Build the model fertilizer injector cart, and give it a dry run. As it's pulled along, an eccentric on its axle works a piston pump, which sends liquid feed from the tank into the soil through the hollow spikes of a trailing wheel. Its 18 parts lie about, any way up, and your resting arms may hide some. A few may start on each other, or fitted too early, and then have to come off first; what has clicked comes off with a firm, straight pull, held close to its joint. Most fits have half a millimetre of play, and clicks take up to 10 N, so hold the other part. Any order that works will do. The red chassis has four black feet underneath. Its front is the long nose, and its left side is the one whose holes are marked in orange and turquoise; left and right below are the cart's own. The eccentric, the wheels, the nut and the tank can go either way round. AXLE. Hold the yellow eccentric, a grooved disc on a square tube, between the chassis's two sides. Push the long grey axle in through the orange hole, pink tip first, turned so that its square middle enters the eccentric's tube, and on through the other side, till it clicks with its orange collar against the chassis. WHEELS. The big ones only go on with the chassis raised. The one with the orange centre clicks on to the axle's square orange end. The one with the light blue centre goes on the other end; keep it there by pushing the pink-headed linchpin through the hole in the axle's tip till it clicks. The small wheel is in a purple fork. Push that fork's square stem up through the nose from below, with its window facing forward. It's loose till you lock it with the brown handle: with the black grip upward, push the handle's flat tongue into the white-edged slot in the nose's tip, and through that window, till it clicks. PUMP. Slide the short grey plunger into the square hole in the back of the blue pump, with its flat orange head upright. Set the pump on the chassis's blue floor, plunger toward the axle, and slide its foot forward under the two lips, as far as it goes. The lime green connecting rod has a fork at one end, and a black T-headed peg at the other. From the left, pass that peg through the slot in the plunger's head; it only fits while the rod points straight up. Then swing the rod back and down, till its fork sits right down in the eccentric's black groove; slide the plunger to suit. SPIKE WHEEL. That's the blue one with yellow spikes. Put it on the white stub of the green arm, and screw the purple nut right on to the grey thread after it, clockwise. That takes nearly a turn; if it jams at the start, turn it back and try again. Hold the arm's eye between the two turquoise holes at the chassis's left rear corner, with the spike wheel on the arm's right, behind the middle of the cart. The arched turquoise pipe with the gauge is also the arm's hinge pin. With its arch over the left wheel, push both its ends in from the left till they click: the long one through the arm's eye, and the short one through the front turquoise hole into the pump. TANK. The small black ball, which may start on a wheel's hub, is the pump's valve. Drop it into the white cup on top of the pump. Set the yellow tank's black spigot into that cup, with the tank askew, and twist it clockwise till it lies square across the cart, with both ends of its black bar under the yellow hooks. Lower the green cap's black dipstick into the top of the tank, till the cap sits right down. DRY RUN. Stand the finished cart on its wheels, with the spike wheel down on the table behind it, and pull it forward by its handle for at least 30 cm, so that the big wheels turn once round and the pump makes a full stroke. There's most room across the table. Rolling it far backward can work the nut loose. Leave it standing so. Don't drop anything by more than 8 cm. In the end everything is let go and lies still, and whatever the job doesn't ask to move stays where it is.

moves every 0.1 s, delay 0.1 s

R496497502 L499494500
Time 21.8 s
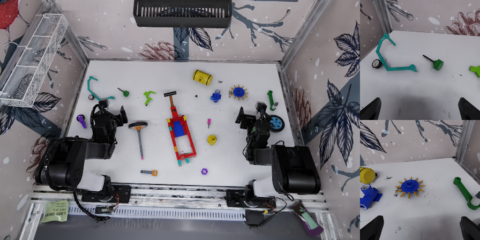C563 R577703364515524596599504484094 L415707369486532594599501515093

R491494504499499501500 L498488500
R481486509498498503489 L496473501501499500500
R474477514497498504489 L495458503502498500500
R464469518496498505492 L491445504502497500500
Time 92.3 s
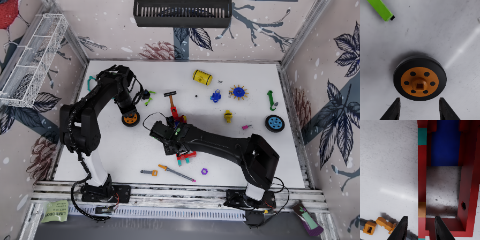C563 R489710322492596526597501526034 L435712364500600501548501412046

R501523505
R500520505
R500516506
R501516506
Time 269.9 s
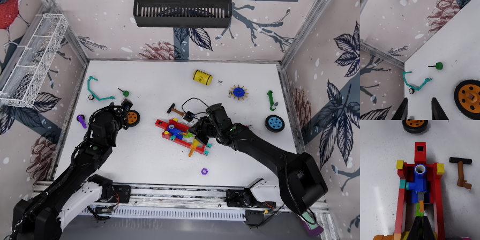C563 R506703337431565532542499591005 L428681358492531595569570483028

R505501494507498520495
R505501494507499520495
R505501494507499520495
R505502494507499520495
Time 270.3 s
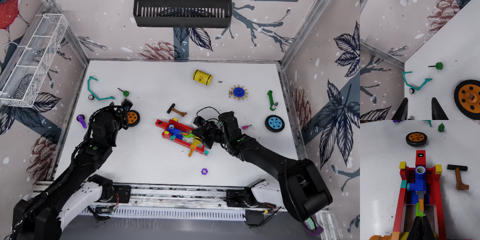C563 R509704336420548537541499591005 L428681358492531595569570483028

R504501494507499518495
R504501495506499517495
R503501495505499515495
R503500495504499514495
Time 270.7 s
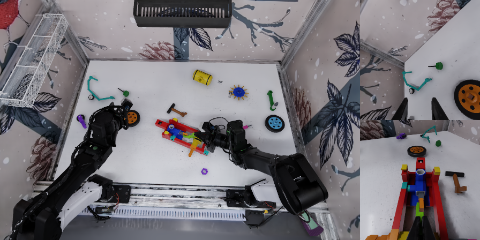C563 R512706335414531540541499591005 L428681358492531595569570483028

R501500495503499510495
R502502495502499509495
R502505495502499510495
R502505494501499509495
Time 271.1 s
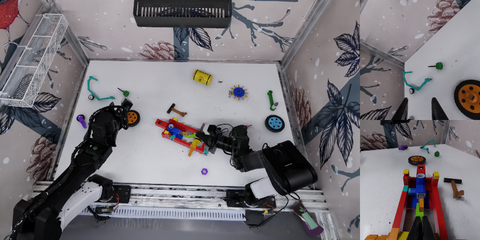C563 R513705334411518541541497591005 L428681358492531595569570483028

R500504495499499505495
R500504496496500502495
R500506496495500500495
R500506496495500500495
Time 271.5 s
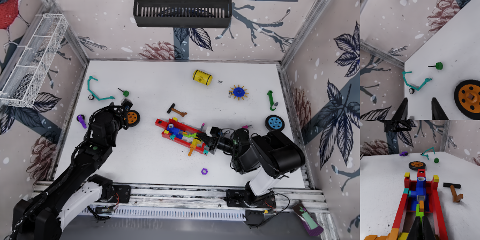C563 R513705334410513541541496591005 L428681358492531595569570483028

R500506496495500500495
R500506496495500500495
R500506496496500500495
R499506495496499500495
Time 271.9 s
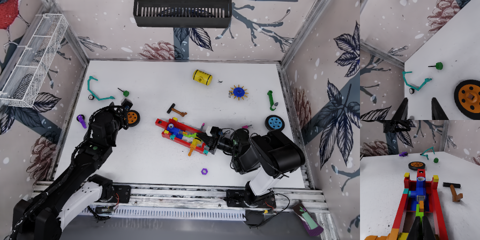C563 R513705334410513542542497591005 L428681358492531595569570483028

R499506495497499499495
R499506496497499499495
R499506496497499499495
R500506496497499499495
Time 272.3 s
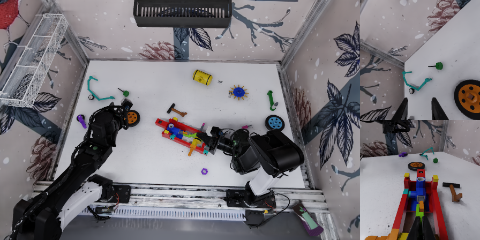C563 R514705334410513542542497591005 L428681358492531595569570483028

R500506497497499499495
R500505497497499499495
R499504496497498499495
R499504497497499499495
R500504497497499499495
R500504497
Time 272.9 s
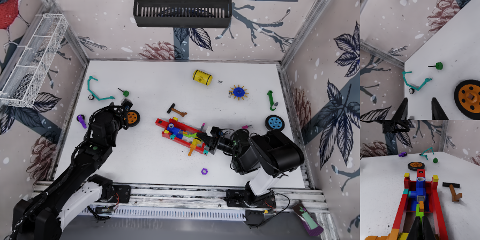C563 R514705334410513542542497590006 L428681358492531595569570483028

R500504497
R499504497
R500503498
R500503498
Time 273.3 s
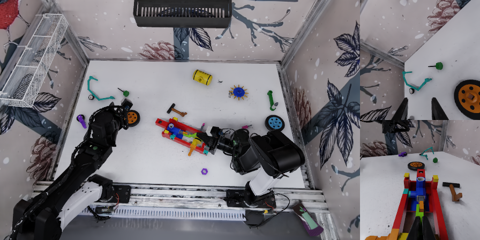C563 R514705334410513542542497590006 L428681358492531595569570483028

R500503498
R499503498
R499503498
R499503498
R500503498
R500503498
R500503498
R500502498
R501502497498500500495
R501501497
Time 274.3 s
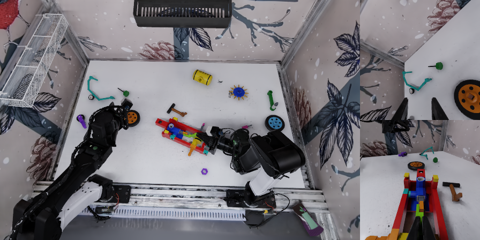C563 R514705334410513542542498591006 L428681358492531595569570483028

R501500496498500501495
R501500496
R501500497
R501502496
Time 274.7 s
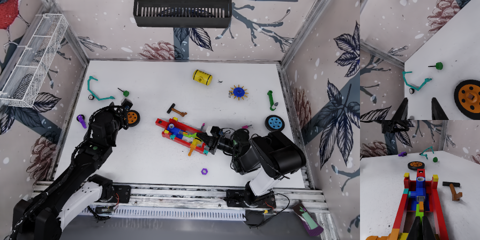C563 R514705334411514543543498590006 L428681358492531595569570483028

R501504496
R501506496
R501507497
R501507497
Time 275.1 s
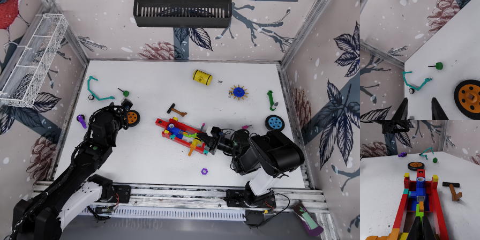C563 R514705334410512543543497590006 L428681358492531595569570483028

R501507498
R501507498497500500495
R501507498497500500495
R501507498497500500495
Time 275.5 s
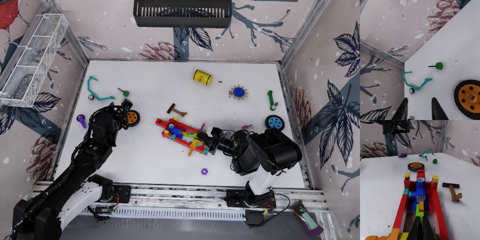C563 R514705334410511543543497590006 L428681358492531595569570483028

R500507498496500500495
R500507498496500499495
R500507498496499499495
R500507498496500499495
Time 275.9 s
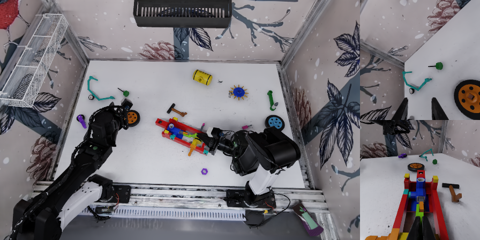C563 R514705334410511543543496590006 L428681358492531595569570483028

R500507498496500499495
R500507498496499499495
R501507498496500499495
R501507498496500499495
R499505498495500497495
R499503498494500495495
R498501499494500493495
R497497501496500492495
R496493503499499492495
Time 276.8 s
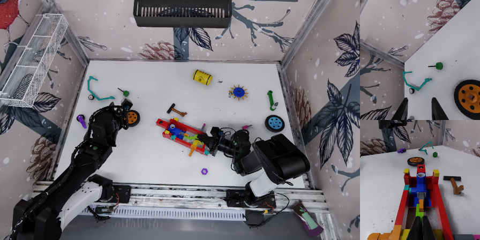C563 R514707333412520543545503589006 L428681358492531595569570483028

R495492503499499493495
R496494502501499495495
R497495502502499498495
R497495502503499499495
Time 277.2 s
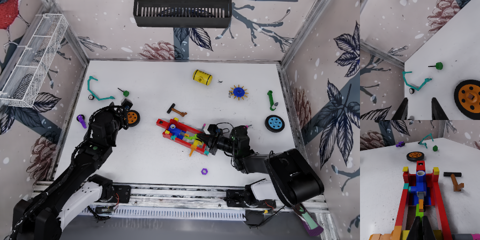C563 R514706333414527543545503589006 L428681358492531595569570483028

R497495502504499500495
R498495502504499500495
R497494501504499500495
R497494501503499500495
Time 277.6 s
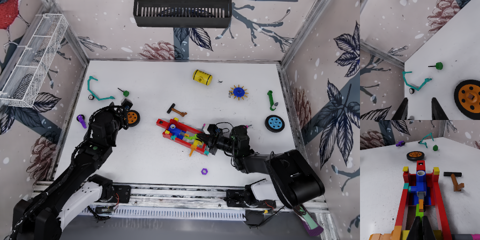C563 R514706333414527542545502589006 L428681358492531595569570483028

R497495501503499501495
R498495502
R498495502
R498495502
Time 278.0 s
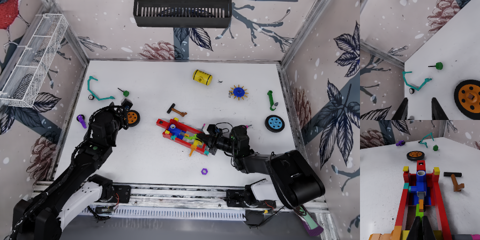C563 R514706333414527543545502589006 L428681358492531595569570483028

R499495502
R499495502
R499496502
R499496502
R499496502
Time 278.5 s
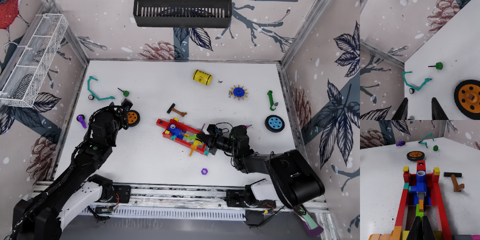C563 R514706333414527542544502590006 L428681358492531595569570483028

R499496502
R499496502
R499496501
R499496501
R500497501
R500497501
R500497501
R500497501
R500498501502500502495
R500498500502500502495
R501498500502500503495
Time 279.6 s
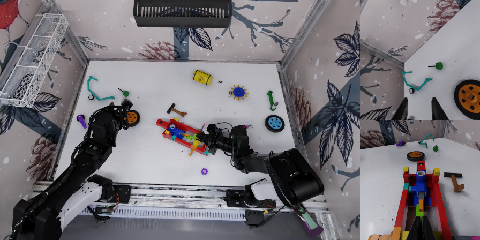C563 R513706334413526542544501590006 L428681358492531595569570483028

R502499499502500503495
R502499498502500503495
R502499498502499503495
R503499498502500503495
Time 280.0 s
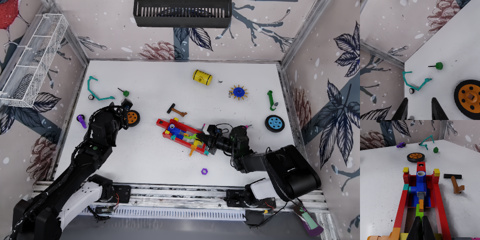C563 R513706334413524542544501590006 L428681358492531595569570483028

R502499498502500503495
R502499498502500503495
R503500498501500503495
R503500498501500504495
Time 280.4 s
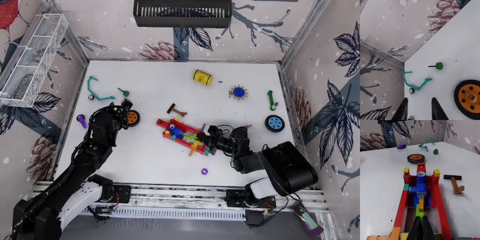C563 R514707334412522543544500590006 L428681358492531595569570483028

R502500497501499504495
R502500497501499503495
R502500497501499503495
R502500497501500503495
